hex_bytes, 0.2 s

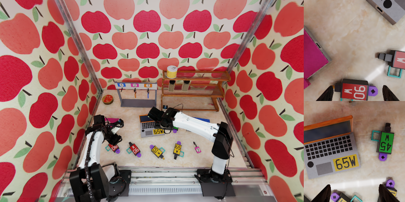R 78 734 405, 4 91 41, 99 0 -10, 70. L -235 785 347, 24 92 31, 78 1 -63, 70. Camera 889, 0 77 64, 100 0 0

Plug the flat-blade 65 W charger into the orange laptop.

6FE92B8397AC7718804348838D57E878F7F191743B
